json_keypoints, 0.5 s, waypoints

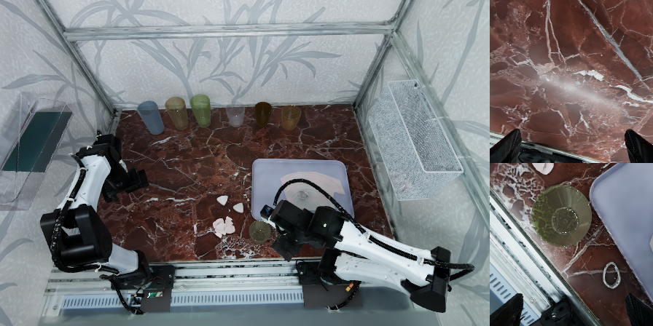R 93 -157 135, 18 23 -96, 80 -60 0, 94. L 256 352 125, -1 0 -100, 43 -90 0, 94. Camera -132 -36 963, 51 0 -86, -2 -100 -1
{"right": {"points": [71.5, -184.2, 249.5, 47.2, -122.3, 134.5, 138.0, -191.2, 134.7]}, "left": {"points": [256.6, 352.4, 244.5, 280.6, 300.5, 124.6, 231.1, 403.3, 124.5]}}

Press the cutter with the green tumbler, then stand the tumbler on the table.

{"done": true}
